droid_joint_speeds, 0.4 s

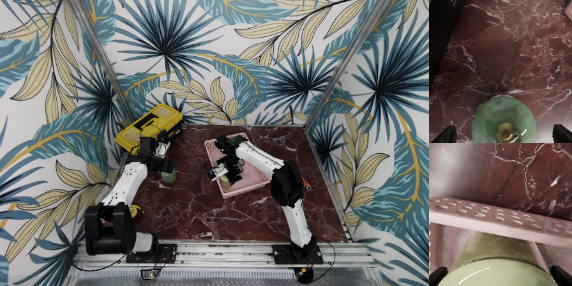R joints 38 127 112 -73 -7 -81, 327 -15 70, -9 11 -99, 87 48 -2, 89. L joints 1 82 60 -35 10 16, 362 286 134, 52 -15 -84, -28 -96 -1, 88. Camera -97 59 880, 62 -1 -79, 0 -100 2

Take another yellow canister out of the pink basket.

[0.00, -0.01, -0.01, 0.00, 0.00, 0.00, 0.00, -0.01, 0.00, 0.00, 0.00, -0.01, 0.00, 0.00]
